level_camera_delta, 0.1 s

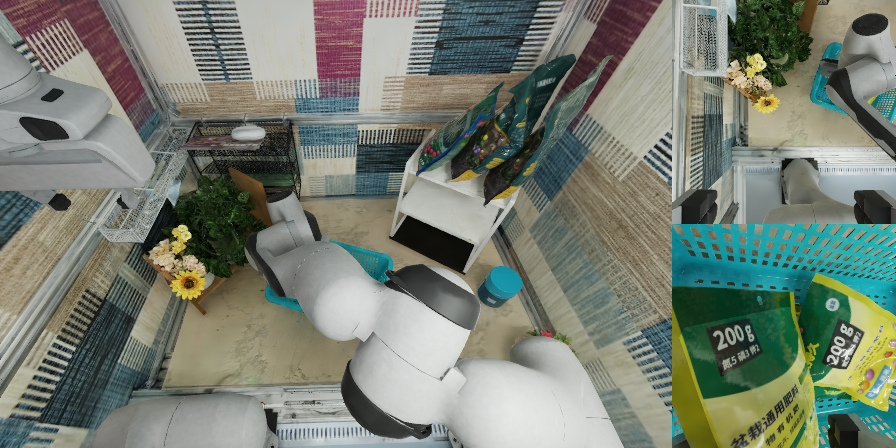R -90 774 442, 22 95 -23, 93 -27 -26, 53. L -326 265 260, 0 100 0, 100 0 2, 78. Camera 889, -1 77 63, 100 2 0

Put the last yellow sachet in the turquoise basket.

R497490502500500500501 L500500500500500500500
